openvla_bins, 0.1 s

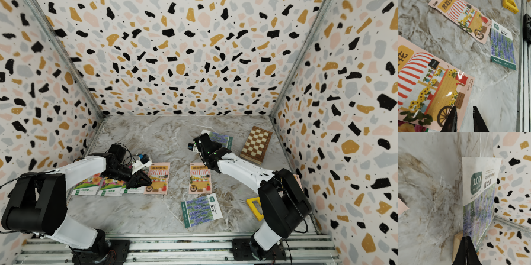R 74 78 807, 18 -14 97, 23 -96 -18, 2. L -231 226 749, 76 45 48, 35 34 -87, 19. Camera 797, 1 -64 -77

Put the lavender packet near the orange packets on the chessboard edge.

131 131 126 127 137 139 0 132 130 127 140 133 136 52
